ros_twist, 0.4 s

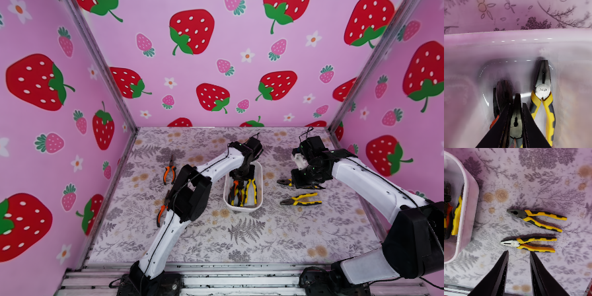R 328 -240 121, 26 5 -96, 16 -99 0, 37. L 399 -29 34, 14 -9 -99, -20 -98 6, 17. Camera -49 63 797, 64 0 -77, -1 -100 -1

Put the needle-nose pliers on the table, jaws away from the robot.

right_twist: {linear: {x: 0.000, y: 0.000, z: 0.000}, angular: {x: 0.00, y: 0.00, z: 0.00}}
right_gripper: {position: 0.037}
left_twist: {linear: {x: 0.004, y: -0.030, z: 0.094}, angular: {x: 0.01, y: -0.05, z: 0.05}}
left_gripper: {position: 0.000}
